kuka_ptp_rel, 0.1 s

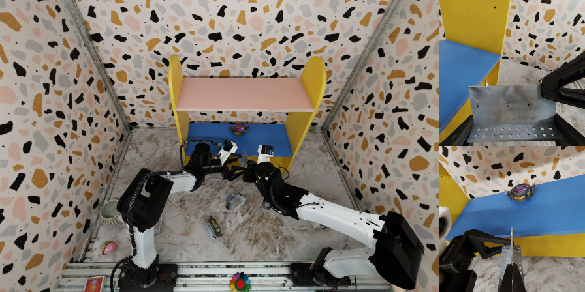R joints 47 78 49 5 30 33, 342 -64 231, 91 23 -36, 11 -94 -32, 2. L joints -28 109 58 40 50 -4, 364 -40 191, 18 -98 -13, -95 -21 23, 75. Camera -116 65 880, 64 -1 -77, -1 -100 1

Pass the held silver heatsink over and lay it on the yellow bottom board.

R: PTP_REL {A1 0.08, A2 0.06, A3 -0.01, A4 0.05, A5 -0.15, A6 0.07}
R: GRIP(0.0)
L: PTP_REL {A1 -0.02, A2 -0.31, A3 -0.10, A4 -0.49, A5 -0.49, A6 0.47}
L: GRIP(88.4)
